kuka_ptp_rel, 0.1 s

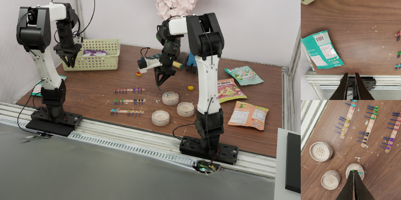R joints 39 104 82 -66 -17 -86, 233 -49 108, -17 25 -95, 82 58 0, 4. L joints 10 75 61 -74 1 11, 212 343 141, 4 0 -100, -1 -100 0, 15. Camera -916 -390 828, 79 26 -56, 31 -95 0

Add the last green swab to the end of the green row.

R: PTP_REL {A1 3.46, A2 2.02, A3 2.54, A4 0.00, A5 2.69, A6 12.74}
R: GRIP(3.2)
L: GRIP(16.1)
